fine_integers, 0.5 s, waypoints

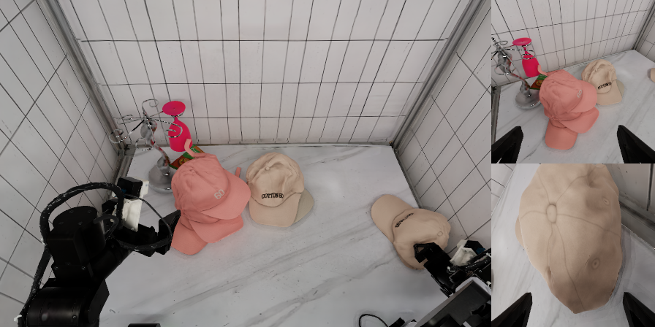R 227 -479 64, 72 -5 -69, -54 -66 -52, 91. L 215 246 384, 86 -35 -38, -38 -93 0, 91. Camera -96 61 903, 64 0 -77, -1 -100 0
22666,-47873,6435,-24067,11096,-10622,9060,21499,24631,38378,24021,-4746,16102,9134

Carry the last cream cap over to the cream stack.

24794,-49531,5778,-24148,11190,-11366,9188,21493,24632,38406,24024,-4744,16098,9110
